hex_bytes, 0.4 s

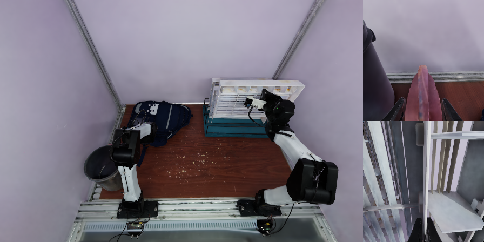R 428 502 600, 3 -8 100, 0 -100 -8, 3. L -357 743 450, -96 28 3, 3 0 100, 41. Camera 861, -1 78 63, 100 1 0

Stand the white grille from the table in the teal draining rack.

80257F80984F7FA803FFF800800800800800800841
